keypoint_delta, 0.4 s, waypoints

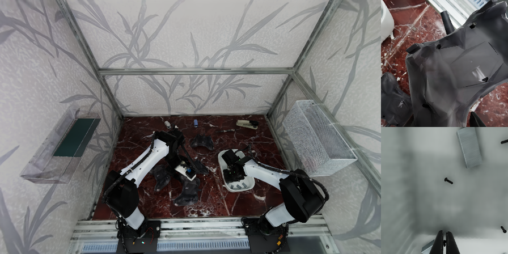R 232 890 326, -2 99 12, 99 0 15, 2. L -27 738 278, 41 85 -34, -66 2 -75, 52. Camera 912, 0 79 62, 100 0 0

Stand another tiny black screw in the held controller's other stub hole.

R498492502505500501496500500 L500500500528499530474500469
